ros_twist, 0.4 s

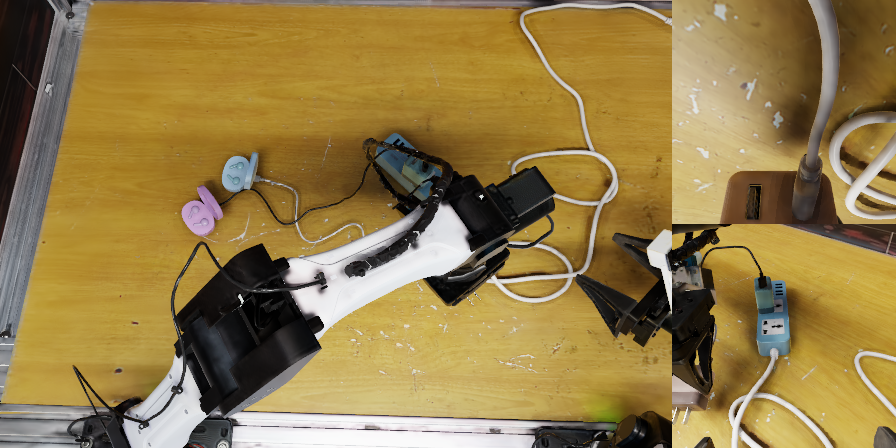R 228 -257 158, 67 66 -34, 70 -71 -1, 73. L 224 -104 61, -6 -20 -98, 63 -77 11, 40. Camera 49 59 793, 33 2 -95, 3 -100 -1

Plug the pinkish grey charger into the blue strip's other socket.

right_twist: {linear: {x: 0.000, y: 0.000, z: 0.000}, angular: {x: 0.00, y: 0.00, z: 0.00}}
right_gripper: {position: 0.073}
left_twist: {linear: {x: 0.016, y: 0.026, z: 0.034}, angular: {x: 0.04, y: -0.55, z: -0.42}}
left_gripper: {position: 0.029}
